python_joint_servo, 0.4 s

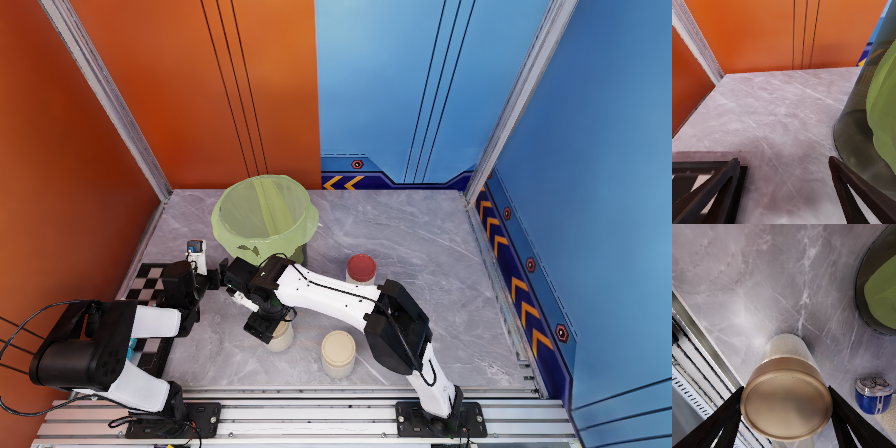R joints 64 120 104 -64 0 0, 199 93 110, 8 17 -98, 89 -45 -1, 83. L joints -1 90 21 46 -3 2, 386 303 86, 92 3 -39, 1 -100 -6, 94. Camera -117 -61 868, 64 -1 -77, 0 -100 0
right.servo_j([1.114, 2.087, 1.814, -1.122, -0.006, -0.007])
right.gripper.move(0.083)
left.servo_j([-0.022, 1.579, 0.371, 0.802, -0.052, 0.041])
left.gripper.move(0.094)

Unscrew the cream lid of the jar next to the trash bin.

right.servo_j([1.110, 2.082, 1.849, -1.159, -0.019, -0.009])
right.gripper.move(0.074)
left.servo_j([-0.010, 1.496, 0.343, 0.747, -0.011, 0.060])
